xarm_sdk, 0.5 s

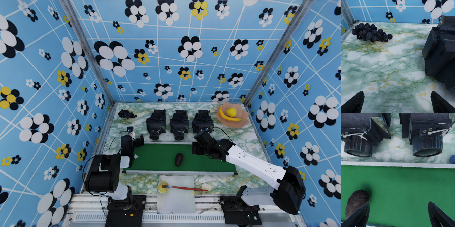R 263 -108 145, 50 10 -86, 3 -99 -10, 84. L 380 313 74, 90 2 -44, 4 -100 2, 93. Camera -105 70 923, 62 0 -78, 1 -100 0
right.set_servo_cartesian([263.2, -107.8, 145.3, -173.4, -30.0, -1.6])
right.set_gripper_position(769)
left.set_servo_cartesian([379.6, 312.9, 73.9, 177.3, -64.0, 4.6])
left.set_gripper_position(850)

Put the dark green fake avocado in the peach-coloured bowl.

right.set_servo_cartesian([202.0, 4.4, 125.4, -167.8, -24.7, -22.8])
right.set_gripper_position(775)
left.set_servo_cartesian([379.7, 313.0, 74.0, 177.3, -64.0, 4.6])
